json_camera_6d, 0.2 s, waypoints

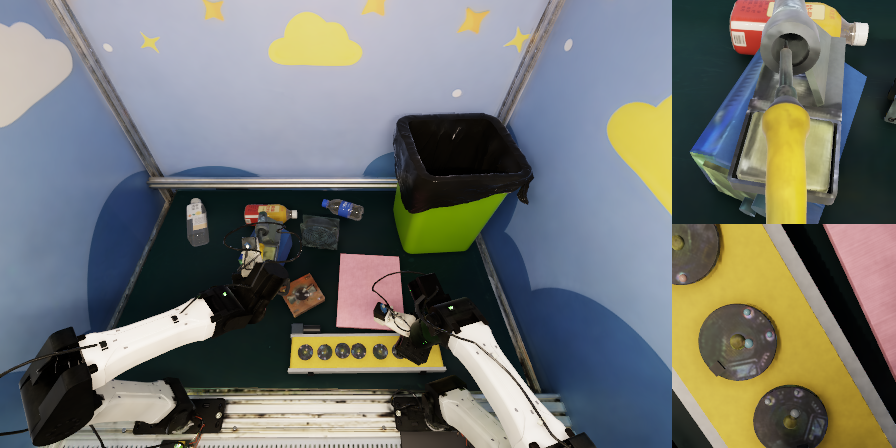R 169 293 769, -24 52 82, 49 -66 56, 54. L -200 110 810, -14 -35 93, 99 -10 12, 14. Camera 879, 1 -64 -77
{"right": {"position": [0.169, 0.293, 0.769], "rotation": [-0.837, -0.538, 0.096, 0.491, -0.663, 0.565], "gripper": 0.054}, "left": {"position": [-0.200, 0.110, 0.810], "rotation": [-0.053, -0.932, -0.359, 0.988, -0.101, 0.116], "gripper": 0.014}}

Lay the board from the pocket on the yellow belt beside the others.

{"right": {"position": [0.169, 0.293, 0.769], "rotation": [-0.837, -0.538, 0.097, 0.491, -0.663, 0.565], "gripper": 0.054}, "left": {"position": [-0.198, 0.107, 0.814], "rotation": [-0.056, -0.931, -0.362, 0.989, -0.101, 0.108], "gripper": 0.000}}
